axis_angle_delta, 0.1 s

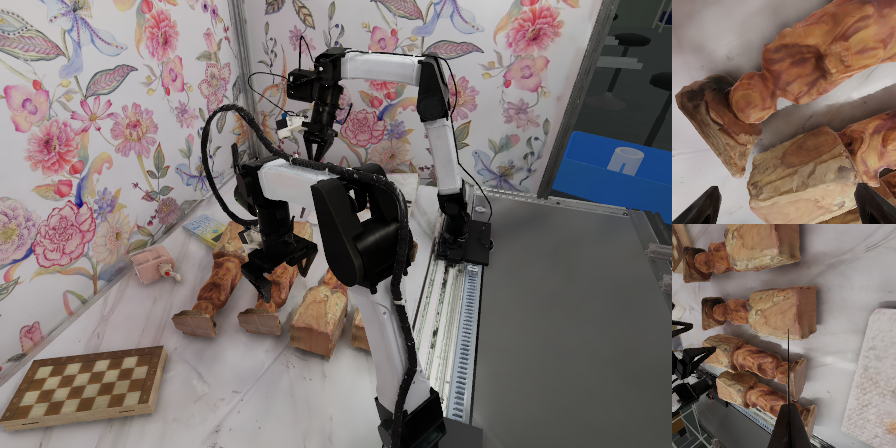R 364 -208 221, 6 52 -85, 3 -85 -52, 2. L 303 105 117, -5 3 -100, -39 -92 -1, 94. Camera 11 595 675, 28 -75 -59, -94 -34 -1

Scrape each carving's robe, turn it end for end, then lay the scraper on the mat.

right position: -0.2 3.5 0.5; rotation: 0.61 -0.38 0.70 3.6; gripper: 0.0
left position: 0.8 0.8 1.3; rotation: -0.12 -0.27 0.96 7.2; gripper: 9.5
